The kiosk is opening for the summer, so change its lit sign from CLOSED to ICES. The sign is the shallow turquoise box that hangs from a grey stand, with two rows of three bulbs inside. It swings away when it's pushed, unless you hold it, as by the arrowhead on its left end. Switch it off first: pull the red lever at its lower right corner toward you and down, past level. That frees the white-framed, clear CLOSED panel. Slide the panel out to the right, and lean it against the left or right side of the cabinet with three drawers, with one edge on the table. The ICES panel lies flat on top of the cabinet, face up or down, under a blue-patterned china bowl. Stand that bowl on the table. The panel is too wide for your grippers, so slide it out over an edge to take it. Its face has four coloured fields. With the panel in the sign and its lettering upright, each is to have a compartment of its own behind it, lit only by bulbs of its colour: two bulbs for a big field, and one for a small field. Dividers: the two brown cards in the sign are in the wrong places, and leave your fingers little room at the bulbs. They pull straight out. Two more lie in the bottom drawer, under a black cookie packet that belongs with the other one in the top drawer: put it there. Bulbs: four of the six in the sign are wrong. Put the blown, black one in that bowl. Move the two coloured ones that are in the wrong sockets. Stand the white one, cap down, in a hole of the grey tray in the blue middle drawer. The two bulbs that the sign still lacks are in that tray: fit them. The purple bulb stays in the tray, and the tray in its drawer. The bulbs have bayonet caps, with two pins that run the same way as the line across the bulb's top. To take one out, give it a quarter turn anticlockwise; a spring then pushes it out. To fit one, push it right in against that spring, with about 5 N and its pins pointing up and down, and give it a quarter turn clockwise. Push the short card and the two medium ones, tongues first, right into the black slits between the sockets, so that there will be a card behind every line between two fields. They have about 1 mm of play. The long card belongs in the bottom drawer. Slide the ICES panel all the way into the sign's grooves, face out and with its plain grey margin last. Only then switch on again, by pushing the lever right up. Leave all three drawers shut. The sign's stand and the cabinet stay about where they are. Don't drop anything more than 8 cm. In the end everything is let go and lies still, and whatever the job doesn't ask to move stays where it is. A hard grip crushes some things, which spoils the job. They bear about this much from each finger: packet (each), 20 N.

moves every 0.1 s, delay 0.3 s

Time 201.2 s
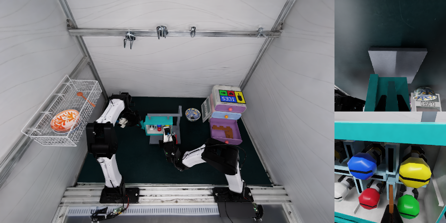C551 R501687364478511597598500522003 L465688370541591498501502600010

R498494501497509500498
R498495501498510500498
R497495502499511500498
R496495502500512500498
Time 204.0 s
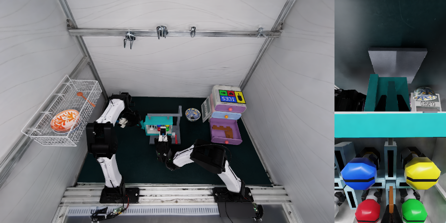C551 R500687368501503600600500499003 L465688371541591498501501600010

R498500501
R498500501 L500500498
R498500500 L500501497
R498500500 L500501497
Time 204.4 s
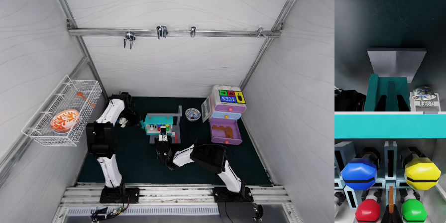C551 R500687368501503600600500499003 L465688371541591499501501600010

R498500500 L500500497
R498500500 L500501497
L500500497
L500500497
R499500498 L500500497
R500499496 L500500497
R500499496500500499514 L500501497
R500499496500500499511 L500500498
R500500496500499499508 L500500498
R499513490497498492500 L500500502
R498517490496497490500 L499501502
R498518490496497490500 L499500503
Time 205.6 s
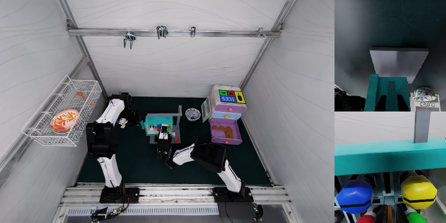C551 R501683370503500600600507497013 L465688370541591497500503600010

R498518485495497490500 L500500503
R500517483496498490500 L500501503
R500516482496499491500 L500501504503502500490
R500516483496500492500 L500500505503502500490
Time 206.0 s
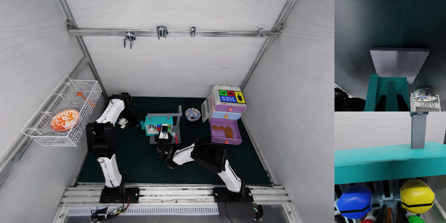C551 R501683370502499600600508498013 L465688370541591497500504600010

R501515484497500493500 L500501505503502500490
R502513484497501493500 L500501505503502500490
R502512484497501494500 L500501505503502500490
R502511484498501495500 L500500505503502500490
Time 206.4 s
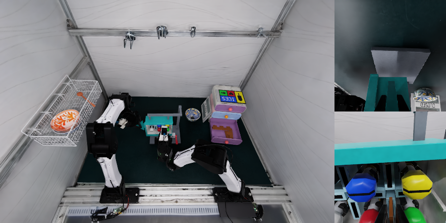C551 R500684366500501600600505500013 L465688369541591496499505600010

R502511487498501495500 L500500505503502500490
R502512490498501494500 L500500505503502500490
R502511493498501495500 L500500505503502500490
R502511494498501495500 L500500504
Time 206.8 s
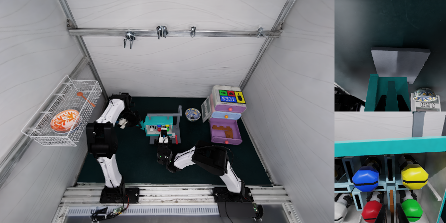C551 R500684364500501600600504500013 L465688369541591496499505600010

R502511494498500495500 L500500503
R502511494498500495500
R501510494498500495500
R500507496498500496500
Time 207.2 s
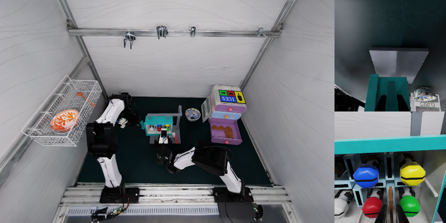C551 R500684363500501600600504499013 L465688370541591498500503600010

R500505498499500497500
R501504500
R501502500
hold
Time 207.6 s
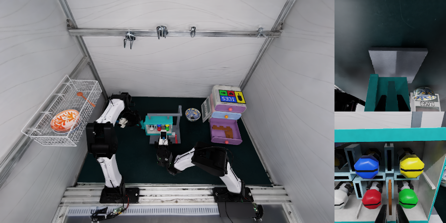C551 R500686361500502600600501500013 L465688370541591498501502600010

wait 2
R499501501500500500495
R498501501500500500495
R497501501500500500490
R496501501500500500493
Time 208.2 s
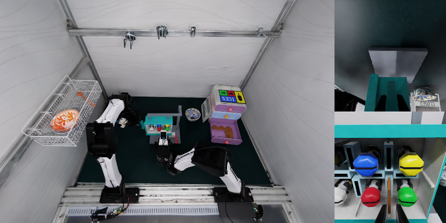C551 R501686361500502600600500500012 L465688371542591498501502600010

R497501505
R497501507
R497500508
R496500510
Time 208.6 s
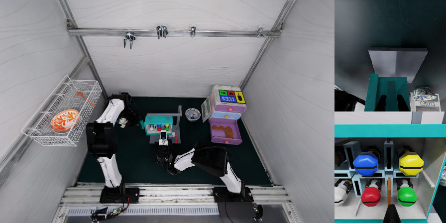C551 R501687361500503600600499500000 L465688371542591498501502600010

R495500512
R496501513
R496502511
R495504507
R495505505
R495504505
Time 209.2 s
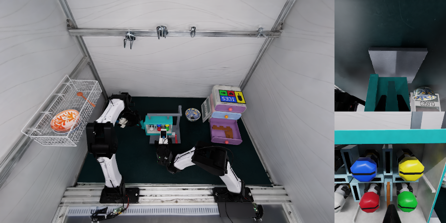C551 R501686363502502600600500498000 L465688371542591498501502600010

R495504505
R495505505
R497506503
R499506502
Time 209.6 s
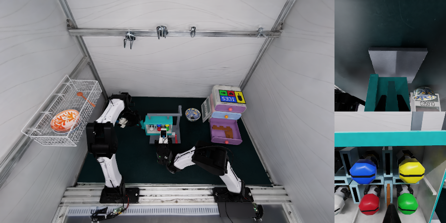C551 R501685364501502600600501499000 L465688371542591498501502600010

R500504501
hold
hold
hold
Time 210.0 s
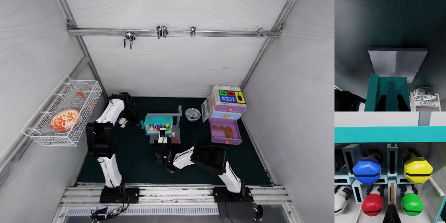C551 R499686365500502600600500500000 L465688371542591498501502600010

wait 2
R500500494
R500500487
R500500477500501501514
R502499468500501501505
R506492469499501508510
R512483477500501516506
R518469490500503526522
R520458495501503532515
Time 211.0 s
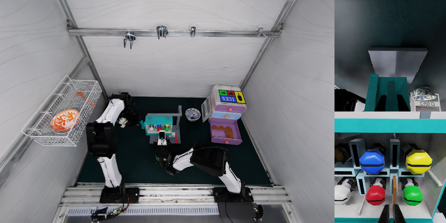C551 R499688360499503600600498501007 L465688371542591498501502600010

R520457498501503534520
R521462501501503532513
R516475503501502523509
R511484504500501515500
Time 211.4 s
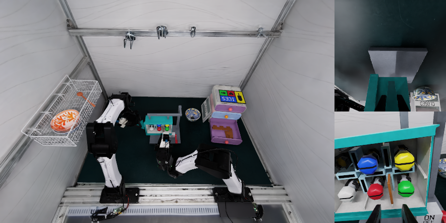C551 R501683357499504600599517501030 L465688371542591498501502600010

R507490504500500510500
R505490504500499507500
R504488505501499506500
R503487503501499506500
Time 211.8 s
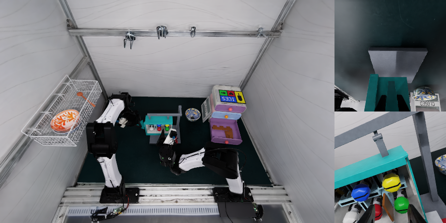C551 R505677359502503600593536498041 L465688371542591498501502600010

R502487500501500527500
R501486498501500549500
R501486496501501566500
R501487497500501575500
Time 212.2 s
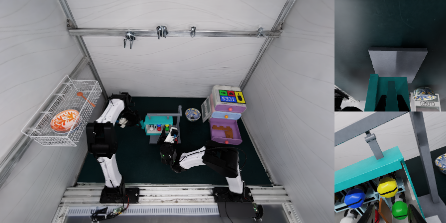C551 R506678362502504600591541497041 L465688371542591498501502600010

R501486496500501580500
R501486497500501582500
R502486496501501561500
R502486496501501539500
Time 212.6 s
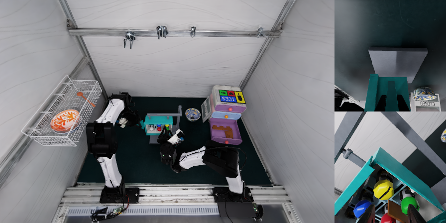C551 R506678362501504600558581496041 L465688371542591498501502600010

R502486497501500522500
R502486497501500514500
R502486496501500509500
R502486497501500506500
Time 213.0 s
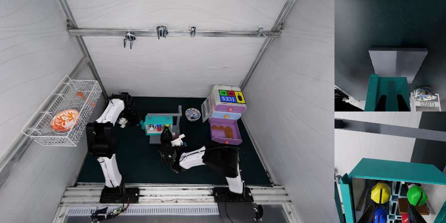C551 R507678362500504600510599496041 L465688371542591498501502600010

R502487497501500504500
R502490497
R501497498
R501502499
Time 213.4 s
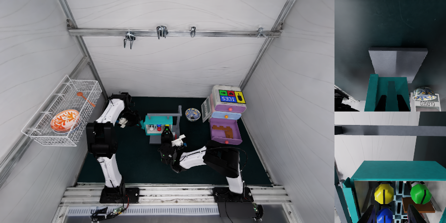C551 R507676362500504600501600496041 L465688371542591498501502600010

R501504499
R501504499
R501504499
R500503499
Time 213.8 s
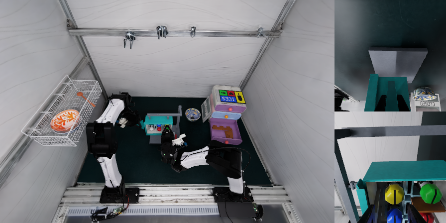C551 R507674361500503600498600497041 L465688371542591498501502600010

hold
hold
hold
R499501504
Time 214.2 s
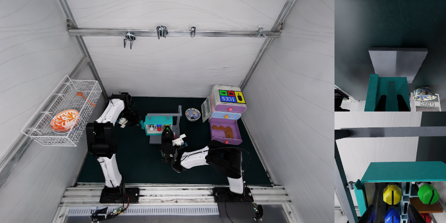C551 R507674361500503600499600497041 L465688371542591498501502600010

R499501509501499499500
R498501513
R497501514501498500500
R496502514
R494502513
R493502513
R493502511
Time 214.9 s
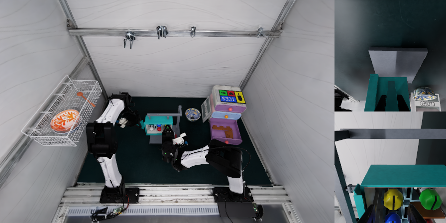C551 R508674363500503600501600497041 L465688371542591498501502600010

R494502512
R494502512
R494502511
R494501509
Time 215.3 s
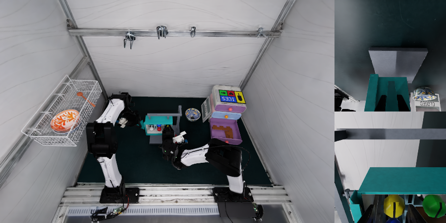C551 R508674366500503600501600497041 L465688371542591498501502600010

R494500507
R495500507
R494500507
R495500507
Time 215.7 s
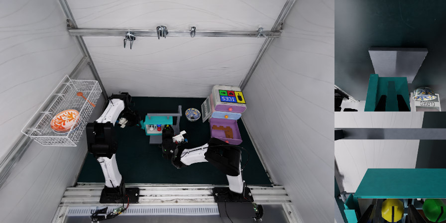C551 R508674367499503600501600497041 L465688371542591498501502600010

R496500505
R498499503
R499499501
hold
hold
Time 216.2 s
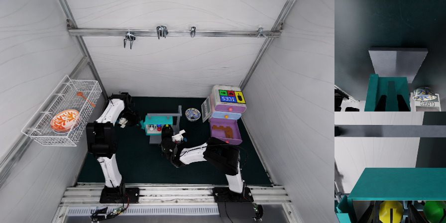C551 R507675368499503600501600497041 L465688371542591498501502600010

hold
hold
R500499500500499501491
R500499500500499501491
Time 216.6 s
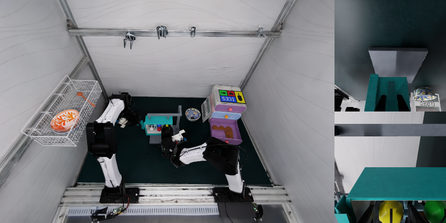C551 R507675368499503600501600497041 L465688371542591498501502600010

R500499500500500500482
R500500499500500500482
R501501499499500500483
R501500499499500500484
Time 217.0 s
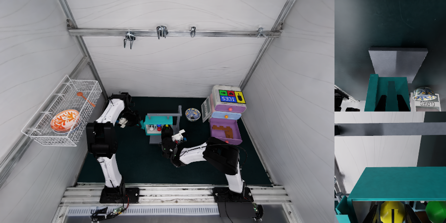C551 R506674369498502600499600498030 L465688371542591498501502600010

R500501499499500500491
R501501499499500499491
R501501499500500476491
R501501499501500452490
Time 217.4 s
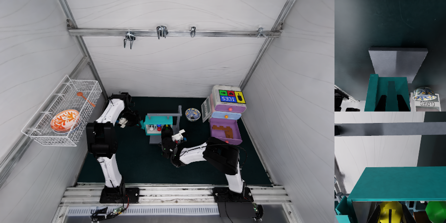C551 R506674369498502600499600498024 L465688371542591498501502600010

R501500499502499432490
R501499500503499422490
R501499500503499417490
R501499499503499414490
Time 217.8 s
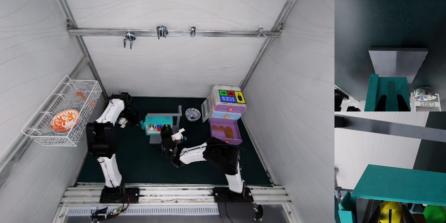C551 R506675369498503600529596498024 L465688371542591498501502600010

R501498499503499414490
R501498499503499414490
R500497499503499437490
R500497500502499460490
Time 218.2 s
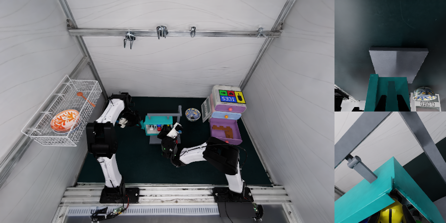C551 R506675369498503600583555500024 L465688370542591498501502600010

R500497500501499480490
R499496500501499491490
R499496500501500496490
R499496500
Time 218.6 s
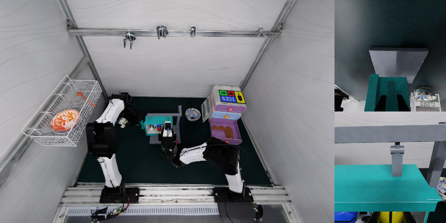C551 R506676369499503600600499501024 L465688370542591498501502600010

R499496500
R499496500
R499496500
R500497500
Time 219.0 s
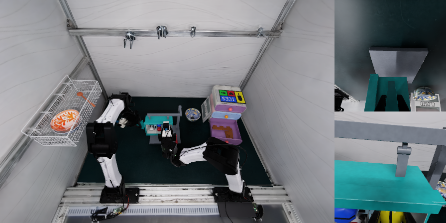C551 R506676369499503600600492501024 L465688370542591498501502600010

R500497500
R500496500
R500496500
R500497500
R500497500
R500497495
R500497491501500504490
R501498488501500505490
R502498484501500506490
R502498475500499505490
R503498467500499504490
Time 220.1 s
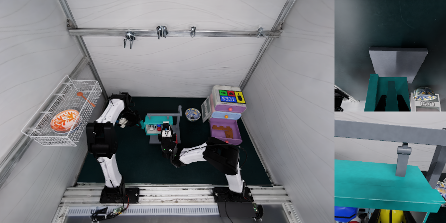C551 R506676368500503600600492501024 L465688371542591498501502600010

R504497461
R506499461
R509504475
R511507487499503497490
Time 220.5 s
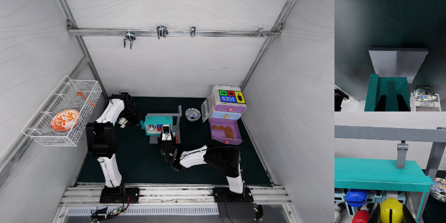C551 R504675361497502600600496503024 L465688371542591498501502600010

R502508495499504497490
R491508495499504497490
R476508494498504498490
R464514493498503496490
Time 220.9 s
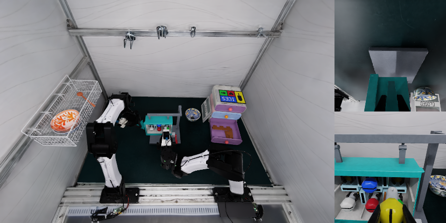C551 R504673354496501600600499504024 L465688371542591498501502600010

R461523493497503493490
R463528493496503491490
R477527495496503490490
R480525496496503491490
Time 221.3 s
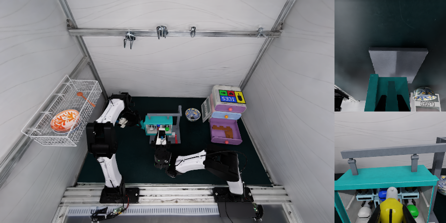C551 R495668354499499600600507501024 L465688371542591498501502600010

R482525497497503491490
R482525497497503491490
R488527501497502490490
R494526505497502490490
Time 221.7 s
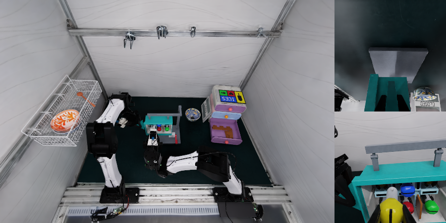C551 R486669353500500600600508500024 L465688371542591498501502600010

R498524508498502490490
R499524510498501491490
R501525511498501490490
R501524512498501491490
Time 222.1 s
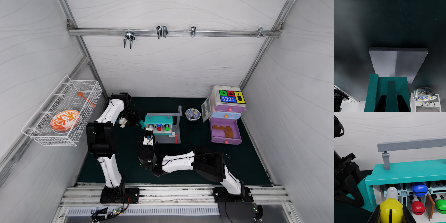C551 R481670354501501600600508499024 L465688371542591498501502600010

R500522511498500491490
R499521510498500492490
R498521509498500492490
R499521508498500492490
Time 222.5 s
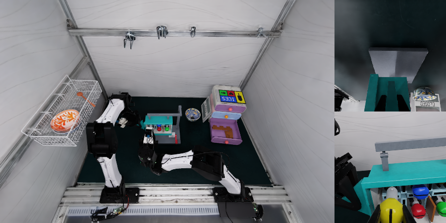C551 R481671357503501600600507497024 L465688371542591498501502600010

R499521505498500491490
R499521502498499491490
R499522501498499491490
R499522501498499492490
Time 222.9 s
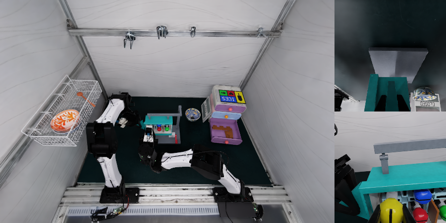C551 R481670359503501600600508497024 L465688371542591498501502600010

R499522501498500492490
R500520501498500492490
R501516501498500494490
R502509501499500496490
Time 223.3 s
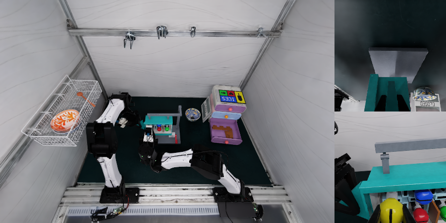C551 R481672359502501600600506498024 L465688371542591498501502600010

R502504500
R502503500
R501502499
hold
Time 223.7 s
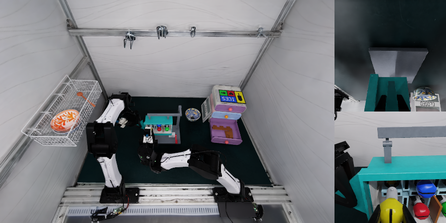C551 R481675359502502600600501498024 L465688371542591498501502600010

hold
hold
R500501502
R500501505499499500490
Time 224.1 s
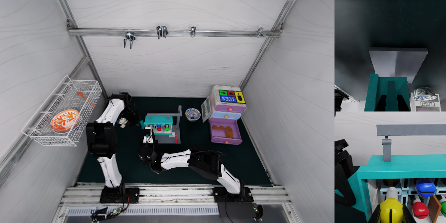C551 R481676359502502600600500498024 L465688371542591498501502600010

R500502507
R500502509
R500501509499498501490
R499501508
R498500506
R498499503
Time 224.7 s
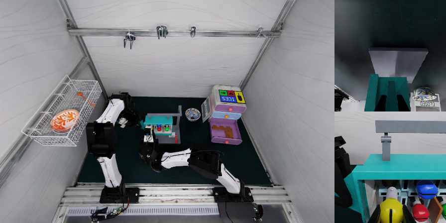C551 R481677361502503600600498498024 L465688371542591498501502600010

R498499501
R498498500
R499498500
R499498500
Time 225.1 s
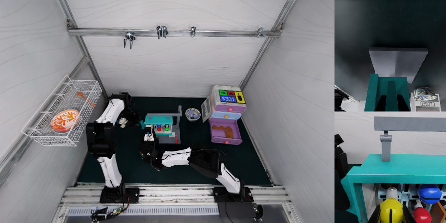C551 R481677363501504600600498499024 L465688371542591498501502600010

R499498500
R499498500
R500498500
R500498500
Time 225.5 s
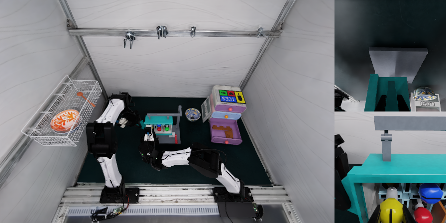C551 R481677363500504600600499500024 L465688371542591498501502600010

R500498500
R499498500
R500498500
R499497501
R499495502
R499494502501499501490
R498493503
R499493504
R500493504
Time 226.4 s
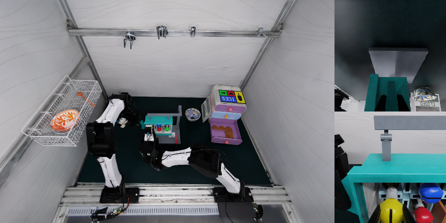C551 R481678363500504600600499500024 L465688371542591498501502600010

R500492504
R500492504
R499492504502499501490
R499492505
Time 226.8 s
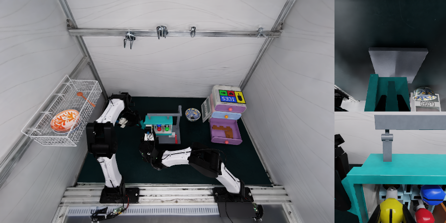C551 R481678364499504600600499501024 L465688371542591498501502600010

R500493505
R501494506
R502495508
R502495509
